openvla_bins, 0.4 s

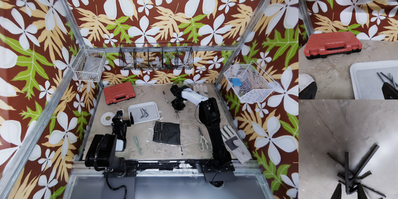R 231 89 1025, 3 62 78, 66 58 -48, 20. L -183 109 888, -6 -67 74, 100 -8 0, 94. Camera 892, -2 -61 -79

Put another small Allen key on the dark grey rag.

129 128 128 128 128 128 57 128 128 128 128 128 128 255
